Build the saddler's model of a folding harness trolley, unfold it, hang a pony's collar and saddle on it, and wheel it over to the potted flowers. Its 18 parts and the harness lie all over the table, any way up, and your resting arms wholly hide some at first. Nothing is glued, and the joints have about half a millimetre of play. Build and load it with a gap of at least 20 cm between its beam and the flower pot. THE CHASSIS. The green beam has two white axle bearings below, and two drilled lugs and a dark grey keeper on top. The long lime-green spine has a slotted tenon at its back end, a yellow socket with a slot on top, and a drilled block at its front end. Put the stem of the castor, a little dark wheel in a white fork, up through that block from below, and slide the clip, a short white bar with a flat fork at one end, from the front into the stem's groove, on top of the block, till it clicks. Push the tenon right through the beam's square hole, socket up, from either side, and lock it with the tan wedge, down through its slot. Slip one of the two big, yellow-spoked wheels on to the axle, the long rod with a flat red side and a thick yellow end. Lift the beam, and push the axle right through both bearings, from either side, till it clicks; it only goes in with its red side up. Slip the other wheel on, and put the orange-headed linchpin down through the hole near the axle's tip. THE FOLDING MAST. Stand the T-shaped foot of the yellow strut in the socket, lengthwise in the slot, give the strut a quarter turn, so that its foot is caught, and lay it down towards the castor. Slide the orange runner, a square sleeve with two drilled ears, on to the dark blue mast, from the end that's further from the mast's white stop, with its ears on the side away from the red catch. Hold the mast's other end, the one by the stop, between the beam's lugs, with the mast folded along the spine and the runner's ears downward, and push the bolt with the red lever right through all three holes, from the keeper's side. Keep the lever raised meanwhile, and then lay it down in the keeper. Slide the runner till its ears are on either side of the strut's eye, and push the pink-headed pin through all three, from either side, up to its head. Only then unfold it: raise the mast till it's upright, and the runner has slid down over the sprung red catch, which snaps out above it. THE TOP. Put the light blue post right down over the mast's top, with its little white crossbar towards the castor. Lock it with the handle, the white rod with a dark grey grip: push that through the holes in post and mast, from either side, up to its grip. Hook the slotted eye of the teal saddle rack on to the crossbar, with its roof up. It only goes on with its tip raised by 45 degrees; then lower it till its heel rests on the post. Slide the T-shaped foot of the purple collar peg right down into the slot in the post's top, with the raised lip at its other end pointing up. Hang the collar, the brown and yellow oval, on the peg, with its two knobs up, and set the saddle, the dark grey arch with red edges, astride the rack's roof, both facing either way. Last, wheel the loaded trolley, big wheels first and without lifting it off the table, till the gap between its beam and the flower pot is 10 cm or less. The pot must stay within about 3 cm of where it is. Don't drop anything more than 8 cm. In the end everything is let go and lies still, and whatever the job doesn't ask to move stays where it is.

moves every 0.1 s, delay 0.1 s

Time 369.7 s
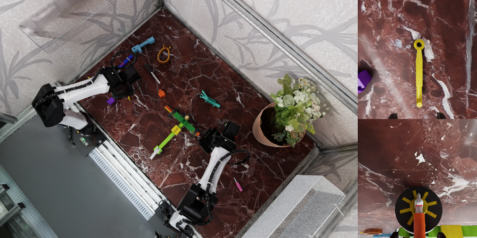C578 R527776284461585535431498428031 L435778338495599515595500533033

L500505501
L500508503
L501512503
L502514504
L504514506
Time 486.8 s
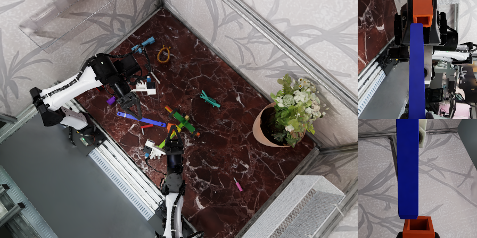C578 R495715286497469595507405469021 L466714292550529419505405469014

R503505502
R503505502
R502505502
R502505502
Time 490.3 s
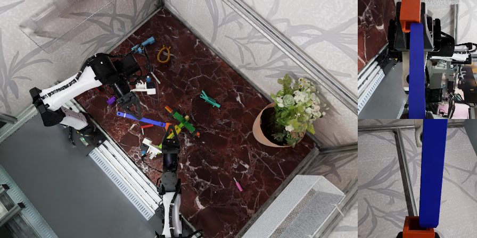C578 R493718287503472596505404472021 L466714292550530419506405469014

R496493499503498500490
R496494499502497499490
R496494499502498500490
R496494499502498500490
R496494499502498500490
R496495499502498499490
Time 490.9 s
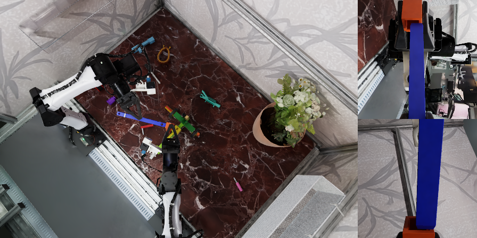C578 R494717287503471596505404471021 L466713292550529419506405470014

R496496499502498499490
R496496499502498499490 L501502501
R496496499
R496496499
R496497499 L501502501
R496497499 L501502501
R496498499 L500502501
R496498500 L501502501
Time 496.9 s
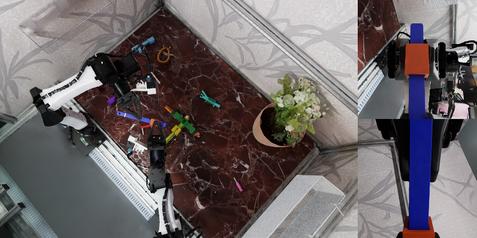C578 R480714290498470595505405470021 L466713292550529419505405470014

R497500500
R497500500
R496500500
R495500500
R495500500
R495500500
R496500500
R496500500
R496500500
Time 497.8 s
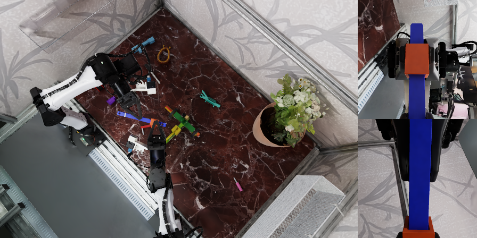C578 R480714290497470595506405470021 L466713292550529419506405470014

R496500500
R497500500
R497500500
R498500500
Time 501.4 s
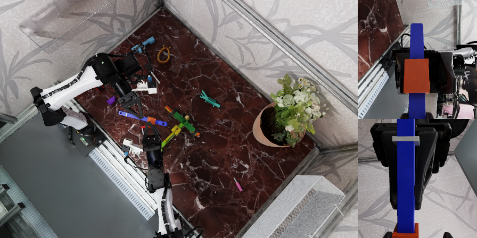C578 R473713289487468594507405469042 L467715293551531420505406466014

R519505503498510503500 L496495497497500501490
R519505498498510503500 L496495497
R517506493498509502500 L496495497
R513508489498507502500 L497496498
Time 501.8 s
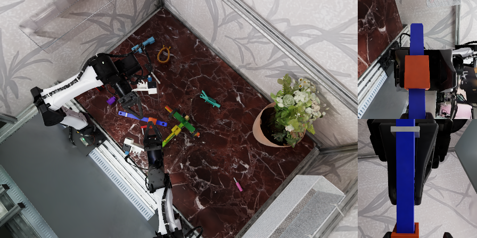C578 R475713290490468594506405469042 L467715292551530419505405468014

R510507490498505501500 L497496498
R507508491498504501500 L498496499
R505508491498503501500 L499497499
R505510489498503500500
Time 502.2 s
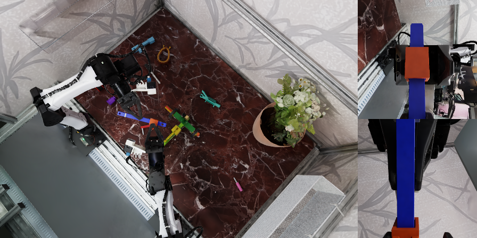C578 R477713287493468594507405468042 L466714292550529419506405469014

R505511488497503500500
R504511489497503500500
R503510492497503500500
R502510495497502500500
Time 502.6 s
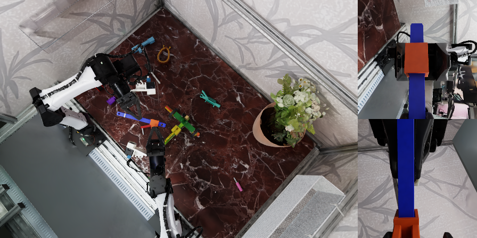C578 R478713285494467594507406467042 L465714291550529419506405470014

R501510497497502500500
R501510497497502500500
R501510497497502500500
R501510497497502500500
R500509498497501499500
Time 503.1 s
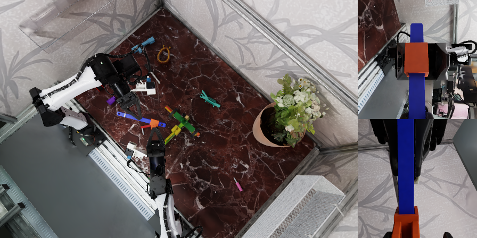C578 R478714284495467594507406468042 L466714292550529419506405469014

R500507500497501499500
R499506501
R499506501
R499506501
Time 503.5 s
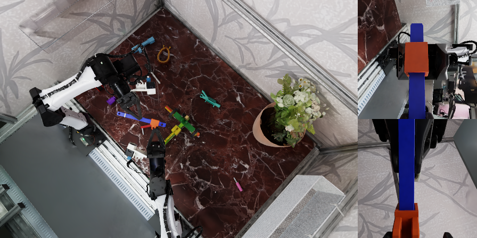C578 R479714283497468595506406468042 L466714292550530419506405469014

R499505502
R499505502
R499504502
R499503501
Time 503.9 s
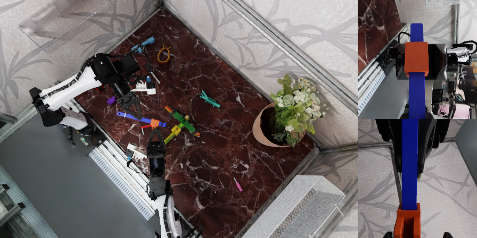C578 R479715283497469595506405469042 L466714292550530419506405469014

R499502501
hold
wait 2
R501500497496501500500
R503500494492503500500
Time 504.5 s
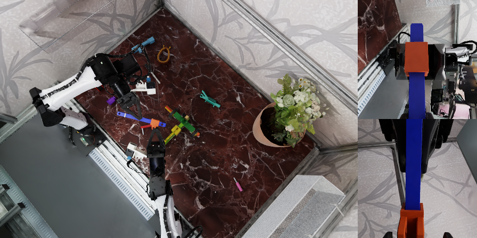C578 R479716284496470595506405470042 L466714292550530419506405469014

R512501488487506501500
R520503486482509501500
R528510485478511502500
R533515485475512503500
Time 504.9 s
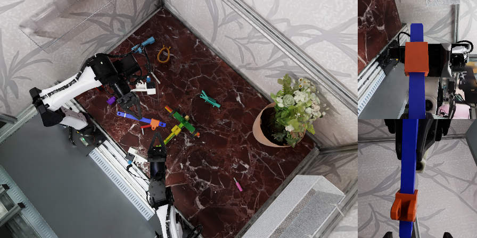C578 R481714278500479598504402479042 L466714292550530419506405469014

R537523485473513505500 L501497500503502497490
R540527484471514506500 L502495499506504495490
R540529482471514507500 L505496499511507492490
R540528480472513508500 L507501501515509490490
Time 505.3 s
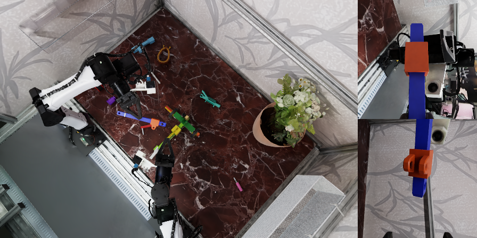C578 R491716273512501599507400500042 L466712292551530419502406466014

R540528478474513509500 L509510501518510490490
R539527477475513510500 L511515502520510489490
R536525476476512512500 L512519502521511489490
R534523476477511513500 L514520503522512487490
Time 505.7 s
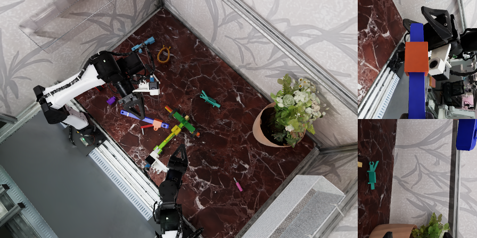C578 R505723266526526593515404522042 L469712292547536419487413453014

R533521476479511514500 L517522504522512486490
R530522477479510515500 L518523505522512486490
R528523478480510516500 L519524505522513485490
R527523479481510517500 L521524506523513485490
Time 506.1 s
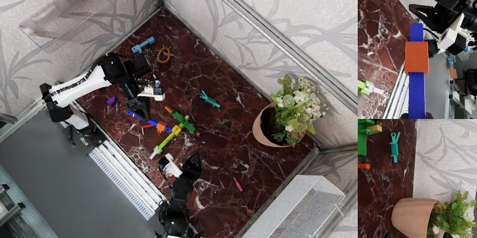C578 R518727258536546581530412537042 L473717291543545421470425441014

R525521479482510517500 L521525506522513484490
R524518479483511517500 L521526506522513484490
R522517481484511518500 L521526507522514484490
R522516481485511518500 L522527507522514485490
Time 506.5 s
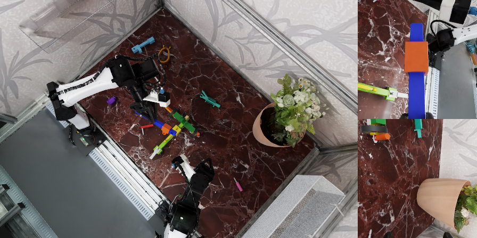C578 R528733252538566565548426547042 L479723291540552425452442434014

R520517482486512518500 L522527507522515485490
R517515482487512518500 L522527507522515485490
R513513485488513518500 L521527507522515485490
R511512486488513518500 L521526507521515485490
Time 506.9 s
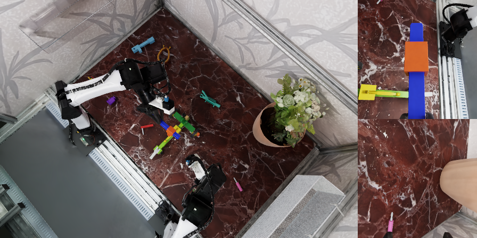C578 R537739247535580549565442549042 L484730292537560429436461434014

R505510489490512517500 L521526508521516485490
R501508491492511515500 L521526508521516485490
R495500493499507513500 L521526508521516485490
R492493495505505511500 L519526507521517485490
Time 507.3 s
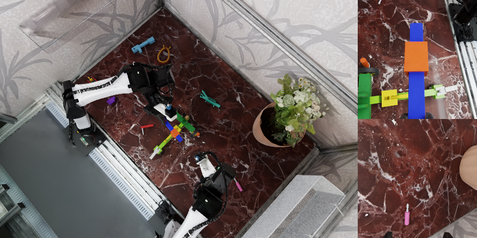C578 R540742245528589537577456547042 L489736292535567434422482440014

R486487499511503512500 L517525507521517486490
R480483503517502513500 L516523507520516487490
R474483508520501515488 L513519507518514489490
R470488511522500516488 L510516506516512490490
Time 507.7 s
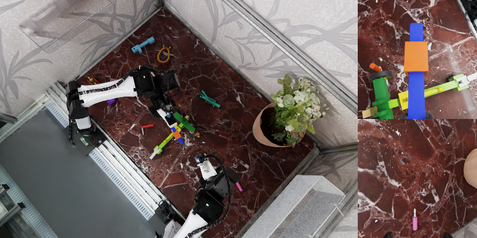C578 R537739244522587544582459540040 L493742292534572440412501452014

R467495516521498518493 L508512506512508493490
R467499519521497519500 L506509506508505496490
R467497522522496519500 L504509505505502499490
R467497524523496519500 L503508504504501500490
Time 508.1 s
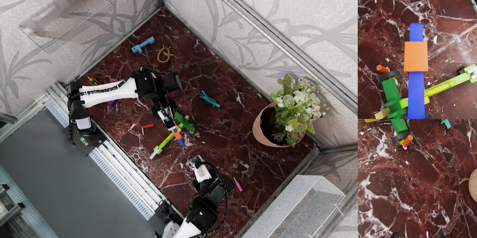C578 R528738247510579560587464534031 L494743293535575443409512460014

R466496525522494519500 L503508504503500501490
R465495527522493519500 L503508504503500501490
R467495527521492519500 L502507503
R470495525519492518500 L502505502
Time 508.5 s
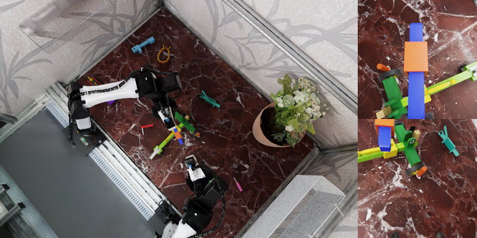C578 R519740253495568574591472531031 L495744293534576445409512461014

R476492521517493515500 L501502501
R480491518515494513500
R483491516513494511500
R485492514511494510500
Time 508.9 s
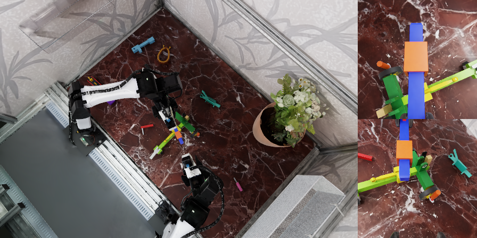C578 R513742258483556581592480533031 L495745294534577446409513461014

R487493512509494509500
R488494510508494508500
R489496509507494508500
R489498509507494509500
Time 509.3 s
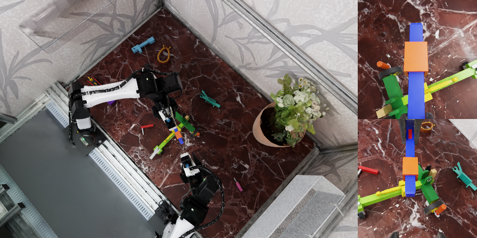C578 R510741261477548585592483535031 L495745294534577446409513461014

R490499509506494509500
R492498507505495507500
R494497505504496505500
R495496503503497503500
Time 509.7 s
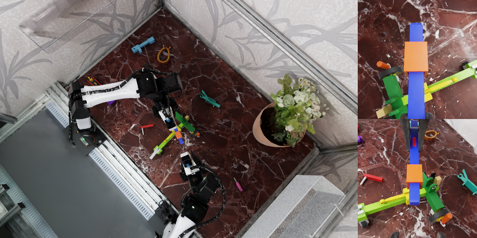C578 R508742263472543586592486537031 L495745294534577446409513461014

R495498502502497503500
R495499502501497503500
R495500501500497503500
R496500501500498503500
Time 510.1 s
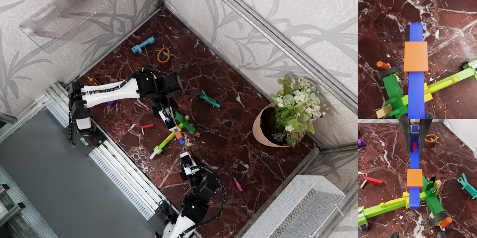C578 R508741263471541586591486538031 L495745294534577446409513461014

R498500500
hold
hold
hold
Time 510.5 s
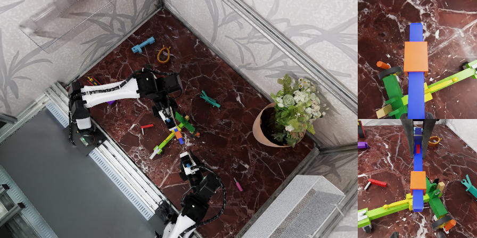C578 R507741263468540586591488539031 L495745294534577446409513461014

hold
R500502503
R499503506
R498504508
R499504508
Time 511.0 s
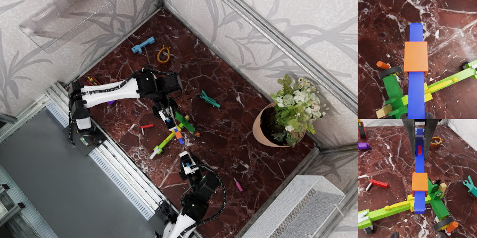C578 R506741264467540585591489541031 L495745294534577446409513461014

R501504509
R502504509500502498500
R503505510500503498500
R504505510500503498500
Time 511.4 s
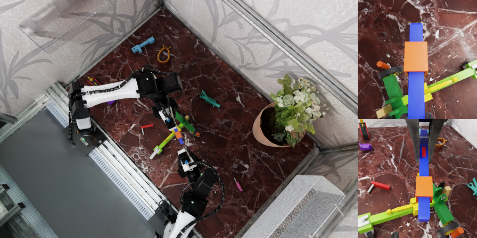C578 R504742266465540585590490542031 L495745294534577446409513461014

R503505510500503498500
R504504510501503498500
R503504510501503498500
R503503511501503498500
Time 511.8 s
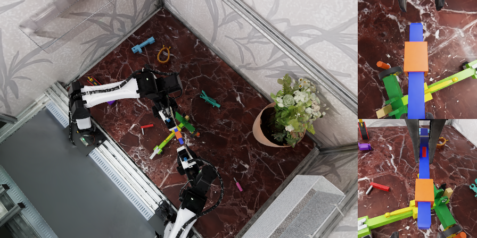C578 R503744269465540585590490542031 L495745294534577446409513461014

R502503511501503497500
R503503511500504497500
R504502509500504498500
R505502509500504498500
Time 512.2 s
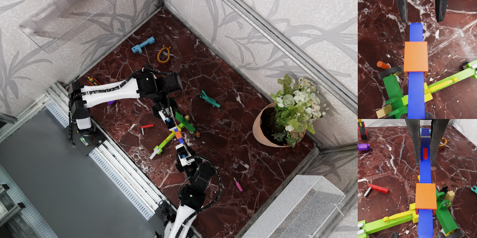C578 R502745271465540585590490543031 L495745294534577446409513461014

R504502509501504498500
R504501508501503498500
R504501507501503498500
R505501507500503498500
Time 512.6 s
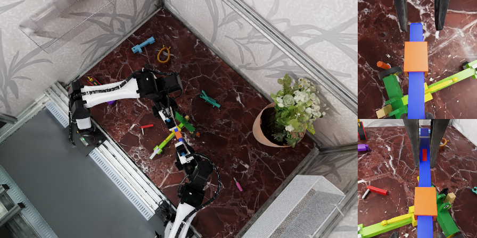C578 R502746273465539585590490542031 L495745294534577446409513461014

R504501506500503498500
R504500505500503498500
R505498504501503497500
R505498503501503497500
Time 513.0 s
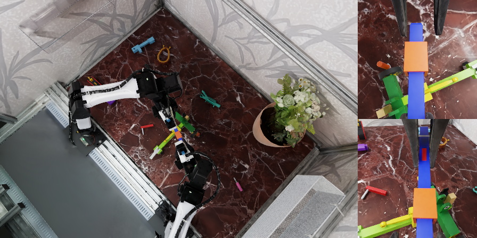C578 R502747274465540585590490542031 L495745294534577446409513461014

R505499503501503497500
R505499502501503498500
R504499502501502498500
R503499501
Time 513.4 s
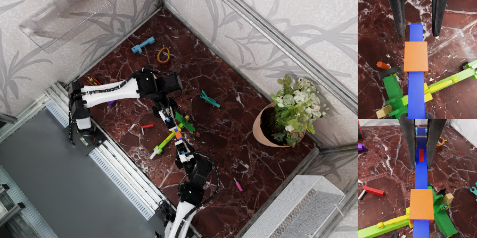C578 R502747275467540586591488541031 L495745294534577446409513461014

R502500500
hold
hold
R500500500500500500480
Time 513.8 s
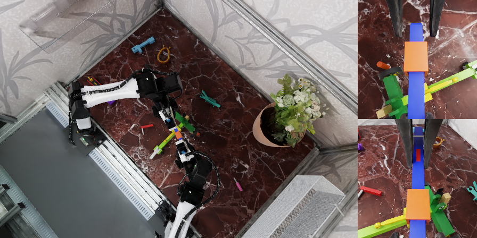C578 R503747275468540586591488540031 L495745294534577446409513461014

R500500500500500500480
R500500500500500500489
hold
hold
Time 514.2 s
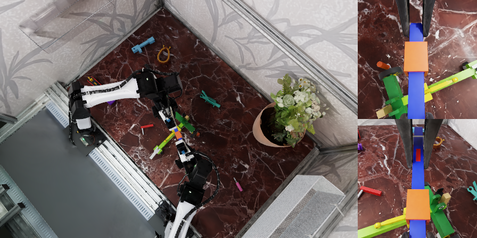C578 R503747275468540586591488540014 L495745294534577446409513461014

hold
R500500500500500500487
R500500500500500500487
R500500500500500500487
hold
